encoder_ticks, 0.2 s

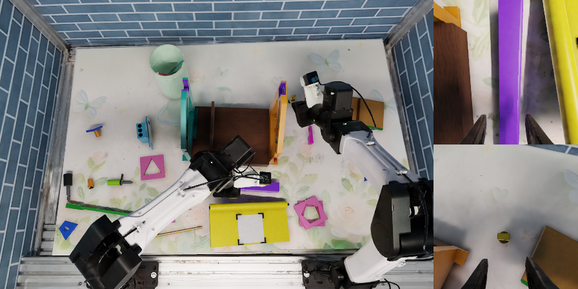R joints 6 113 70 -5 -10 -10, 499 -232 66, 64 23 -74, 32 -95 -1, 41. L joints -46 112 82 -48 11 45, 255 -14 71, 0 -27 -96, -100 6 -1, 43. Camera 154 18 868, 26 2 -97, -1 -100 -2
2114,3336,2841,1990,1931,1934,41,1520,3320,2979,1500,2172,2563,43

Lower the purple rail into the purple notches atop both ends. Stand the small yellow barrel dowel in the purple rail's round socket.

2114,3333,2845,2004,1933,1925,42,1520,3319,2981,1498,2169,2562,44
